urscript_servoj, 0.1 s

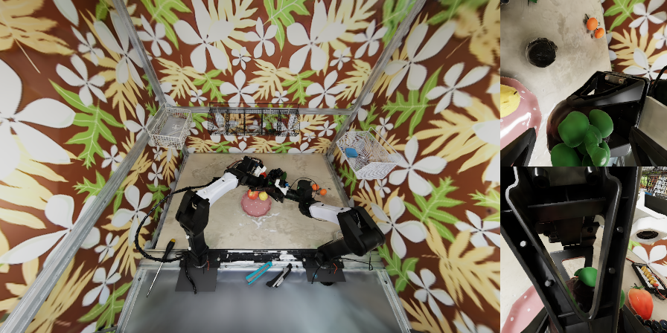R joints 21 87 33 42 -45 -18, 316 -49 171, 39 91 -15, 92 -37 16, 57. L joints -34 103 82 -31 44 -33, 314 -39 184, -2 -81 -59, -27 -56 78, 90. Camera -114 60 885, 63 0 -77, 0 -100 0
servoj([0.3720, 1.5133, 0.5689, 0.7415, -0.7835, -0.3167]) # right
rq_move(103) # right
servoj([-0.5847, 1.8031, 1.4384, -0.5378, 0.7636, -0.5827]) # left
rq_move(15) # left

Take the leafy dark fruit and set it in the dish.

rq_move(210) # right
servoj([-0.5901, 1.8150, 1.4150, -0.4890, 0.7518, -0.6081]) # left
